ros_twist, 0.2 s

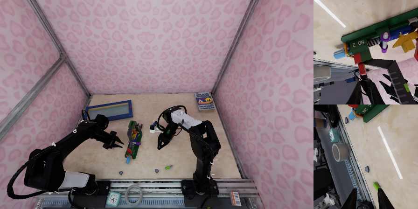R 199 -88 115, -51 48 -71, 62 -36 -69, 32. L 209 150 118, -8 -66 -75, 89 -39 24, 16. Camera -114 -80 884, 64 1 -77, 0 -100 -2

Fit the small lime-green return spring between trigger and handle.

right_twist: {linear: {x: -0.058, y: -0.029, z: -0.036}, angular: {x: -0.08, y: -0.47, z: 0.54}}
right_gripper: {position: 0.033}
left_twist: {linear: {x: 0.019, y: 0.030, z: 0.010}, angular: {x: 0.26, y: -0.55, z: -0.35}}
left_gripper: {position: 0.015}
